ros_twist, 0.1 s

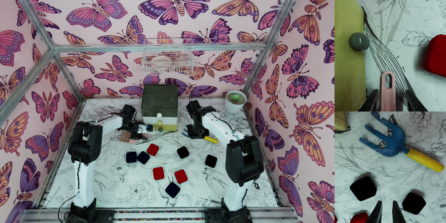R 354 -193 118, 16 -2 -99, 3 -100 3, 16. L 422 84 29, 7 -60 -80, -97 14 -19, 38. Camera -119 -44 907, 64 0 -77, -1 -100 -1

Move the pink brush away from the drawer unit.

right_twist: {linear: {x: 0.066, y: -0.079, z: -0.042}, angular: {x: -0.08, y: 0.15, z: 1.20}}
right_gripper: {position: 0.025}
left_twist: {linear: {x: -0.009, y: -0.004, z: -0.027}, angular: {x: 0.03, y: 0.05, z: -0.01}}
left_gripper: {position: 0.037}
